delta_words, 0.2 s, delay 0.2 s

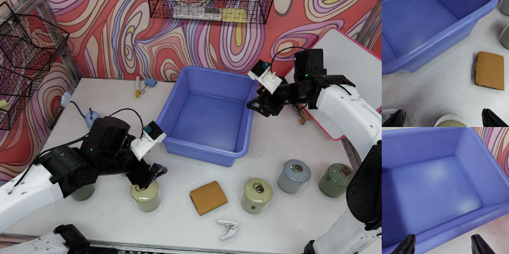R 202 520 545, -53 65 54, 60 -16 78, 56. L -96 564 352, 57 68 46, 61 3 -79, 76. Camera 736, 0 77 64, 100 0 0

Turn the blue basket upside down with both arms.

R right 6 down 3 away 26 tipaway 20 ccw 15 tipleft 2 L right 39 up 42 away 43 tipaway 9 cw 14 tipright 3 close 19
